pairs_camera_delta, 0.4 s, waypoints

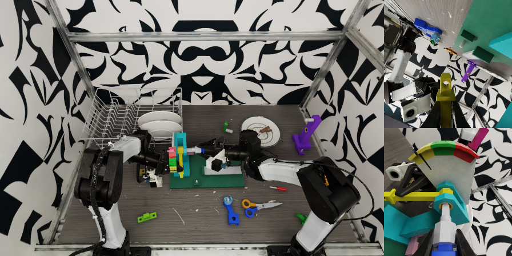R 31 82 825, -98 -7 20, -1 -93 -37, 26. L -48 156 852, 93 32 18, -5 -37 93, 12. Camera 887, 1 -63 -78

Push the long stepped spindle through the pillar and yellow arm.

R: position x=-14 y=+1 z=+1 rotation rx=-0.5 ry=-0.6 rz=+0.3 grip=-14 | L: position x=-1 y=+0 z=+0 grip=-12
